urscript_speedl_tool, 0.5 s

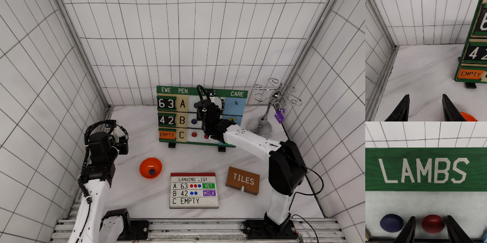R 118 622 623, 9 33 94, 100 -2 -9, 43. L -272 642 458, 1 43 90, 100 0 -1, 44. Camera 885, 0 76 65, 100 1 0

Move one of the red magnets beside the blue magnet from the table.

speedl(in_tool([-0.008, 0.001, -0.046, 0.00, 0.00, -0.01]), a=5) # right
rq_move(135) # right
speedl(in_tool([0.000, 0.000, 0.000, 0.00, 0.00, 0.00]), a=5) # left
rq_move(136) # left
